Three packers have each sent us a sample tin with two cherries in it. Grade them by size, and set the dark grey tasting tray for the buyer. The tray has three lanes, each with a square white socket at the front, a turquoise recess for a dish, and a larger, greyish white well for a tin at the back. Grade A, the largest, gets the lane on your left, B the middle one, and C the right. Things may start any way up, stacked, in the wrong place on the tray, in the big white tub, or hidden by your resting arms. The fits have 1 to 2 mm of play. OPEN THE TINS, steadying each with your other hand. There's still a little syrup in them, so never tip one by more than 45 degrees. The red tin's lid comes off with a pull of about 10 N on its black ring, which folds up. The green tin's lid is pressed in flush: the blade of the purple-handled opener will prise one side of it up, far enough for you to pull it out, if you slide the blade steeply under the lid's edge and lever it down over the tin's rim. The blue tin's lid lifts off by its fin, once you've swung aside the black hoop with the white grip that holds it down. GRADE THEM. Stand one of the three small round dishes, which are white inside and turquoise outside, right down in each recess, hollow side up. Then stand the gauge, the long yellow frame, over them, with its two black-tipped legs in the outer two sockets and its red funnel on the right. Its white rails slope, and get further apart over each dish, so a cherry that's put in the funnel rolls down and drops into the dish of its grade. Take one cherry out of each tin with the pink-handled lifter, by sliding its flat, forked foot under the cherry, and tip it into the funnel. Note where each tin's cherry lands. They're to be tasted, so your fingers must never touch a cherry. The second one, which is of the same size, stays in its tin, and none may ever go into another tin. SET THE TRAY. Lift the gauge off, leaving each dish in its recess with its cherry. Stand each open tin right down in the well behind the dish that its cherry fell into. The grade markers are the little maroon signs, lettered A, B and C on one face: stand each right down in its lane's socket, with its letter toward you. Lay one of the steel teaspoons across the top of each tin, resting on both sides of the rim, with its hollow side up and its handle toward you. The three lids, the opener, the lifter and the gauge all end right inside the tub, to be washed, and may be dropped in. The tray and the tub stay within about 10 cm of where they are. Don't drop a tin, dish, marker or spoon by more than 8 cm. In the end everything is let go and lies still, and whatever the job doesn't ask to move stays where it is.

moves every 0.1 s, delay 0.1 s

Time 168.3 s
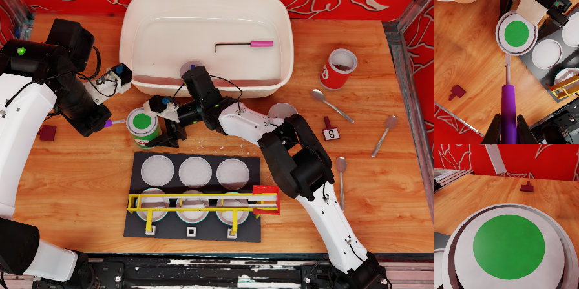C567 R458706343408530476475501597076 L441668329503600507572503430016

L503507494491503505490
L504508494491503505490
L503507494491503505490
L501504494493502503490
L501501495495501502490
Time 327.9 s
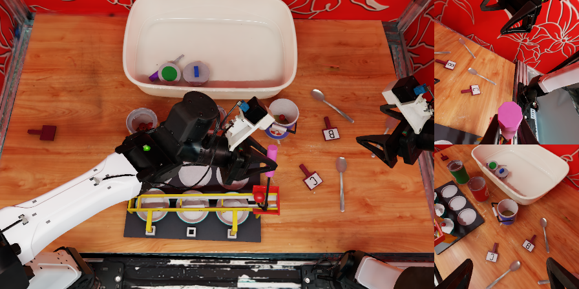C567 R577651323441564549565501576081 L530655304593535492512449415017

L501486506493503494490
L501487505494503494490
L500490508493502495490
L499492510493502496490
L499493509493502496490
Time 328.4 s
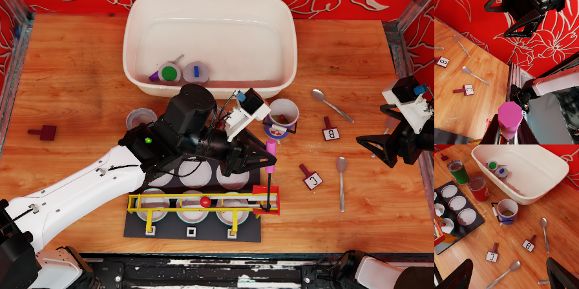C567 R577651323441564549565501576081 L530654306594531488509440421017

L499493508494502496490
L500490506496502496490
L500489504498502496490
L500490502500502497490
L500490502500502497490
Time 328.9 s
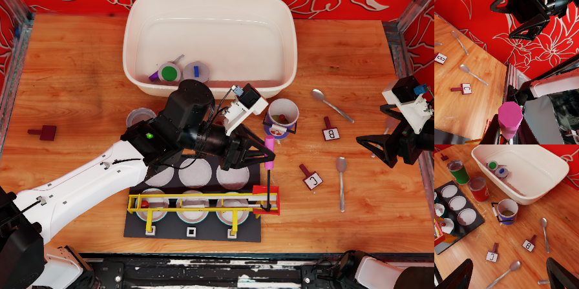C567 R577651323441564549565501576081 L529655308595528485508433426017

L500491503
L500491503
L500492503
L500493501
L500496500
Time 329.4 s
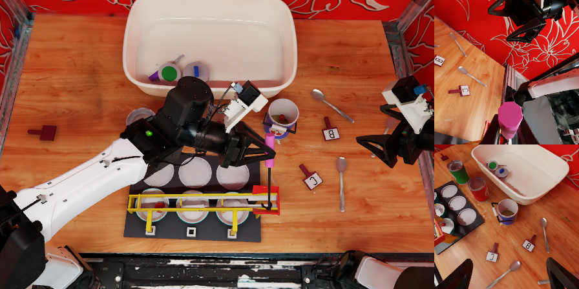C567 R577651323441564549565501576081 L529654309595526484506433426017

hold
hold
hold
hold
hold
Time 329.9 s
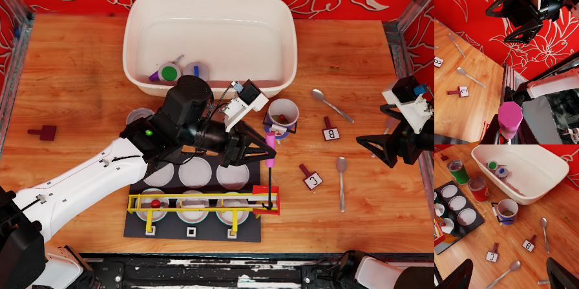C567 R577651323441564549565501576081 L529653309595526483505433426017

hold
hold
hold
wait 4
L500487500
L500474500
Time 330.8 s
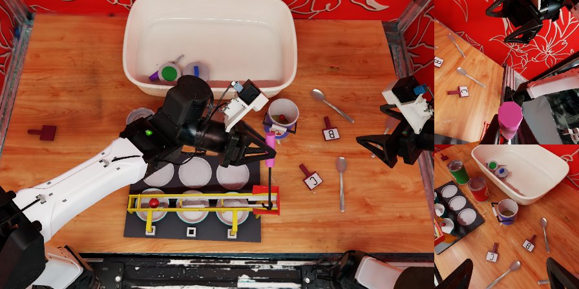C567 R577651323441564549565501576081 L530653309595526483505433426017

L491460503501499501490
L481454505
L465460508506497505490
L456466508512495507490
L452478506515495509490
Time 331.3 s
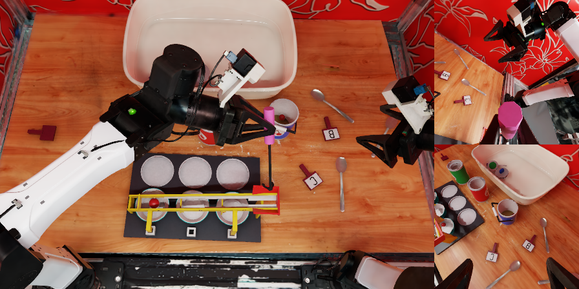C567 R577651323441564549565501576081 L527638314596525488507436423017

L453489505515495509490
L459499505513496509490
L460505507513496509490
L459505508514496509490
L459502508515496508490
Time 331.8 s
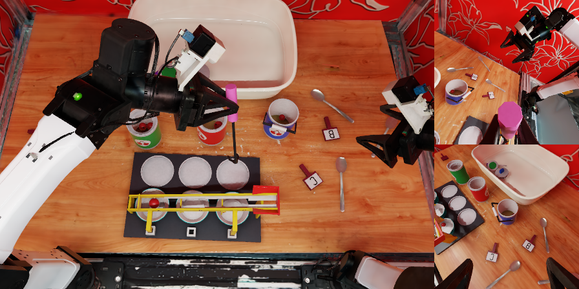C567 R577651323441564549565501576081 L509630322594533503518454413017

L458502508516496507490
L458503507517496507490
L460505507516496507490
L460511507515497507490
L461518508514497508490
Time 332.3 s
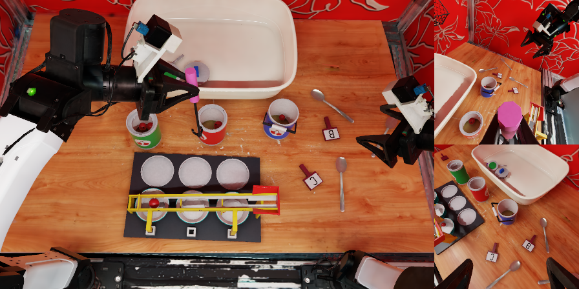C567 R577651323441564549565501576081 L492629330591536519529475408017

L463523507513497508490
L464526506512498507490
L465526505512499506490
L467524505512499505490
L471526505509501503490
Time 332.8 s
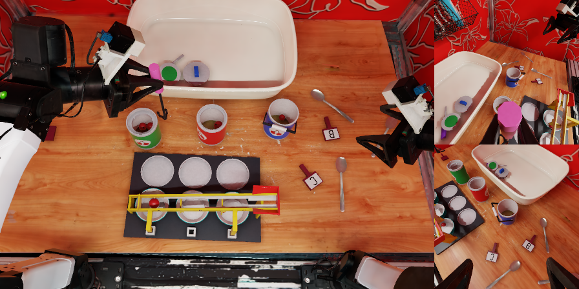C567 R577651323441564549565501576081 L475636337586540533539493408017

L476526503506503501490
L480525501504504500490
L487524500502505500490
L493526498500505499490
L496526497499505499490
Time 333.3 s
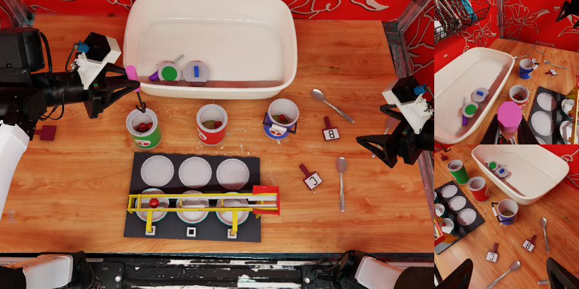C567 R577651323441564549565501576081 L465643342584539538541502409017

L498524496498504499490
L499521496498504498490
L500519495497503498490
L499519495497503498490
L499518495497503498490
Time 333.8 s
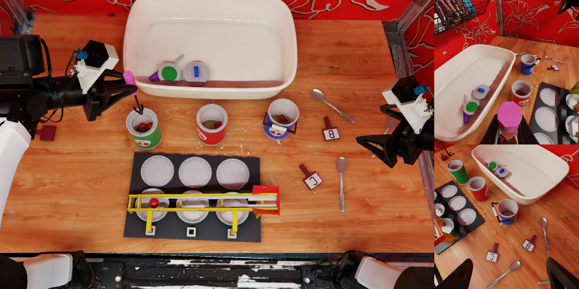C567 R577651323441564549565501576081 L463649343584539538539504408017

L500518495497503498490
L501518495496503498490
L502515494496503498490
L502512493496503498490
L503511492496502498490
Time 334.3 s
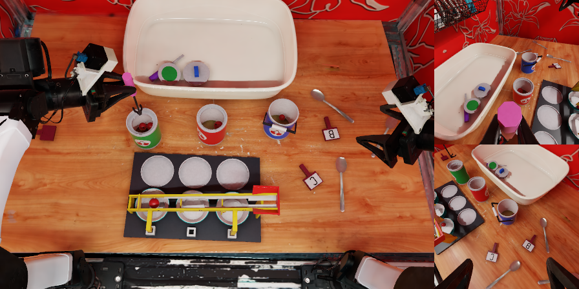C567 R577651323441564549565501576081 L462651343584539537539504408017

L503511492496502498490
L503511492495502498490
L503510492495502498490
L503508493496502498490
L502506494497502499490
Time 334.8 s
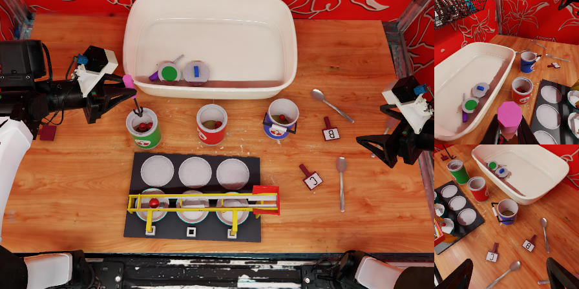C567 R577651323441564549565501576081 L462653343585538536538503408017

L502504496
L501502498
hold
hold
hold
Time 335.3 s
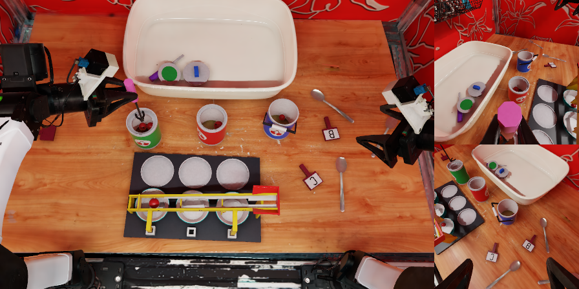C567 R577651323441564549565501576081 L462654341586539534537501407017

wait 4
L500507500
L500514499
L500522498
L500523498
L499522500
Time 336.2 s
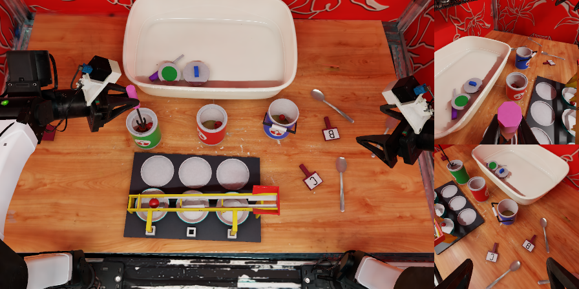C567 R577651323441564549565501576081 L462660340586540533537498407017

L499520501504499500490
L498524502504499500490
L496527503504499500490
L496527504504499500490
L497527505503499500490
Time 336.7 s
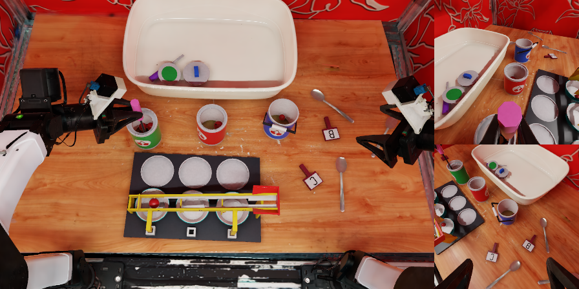C567 R577651323441564549565501576081 L462671339586540533537497407017

L498522504505500500490
L499517504506500501490
L499510503506500501490
L499506504506500501490
L499502504505500501490
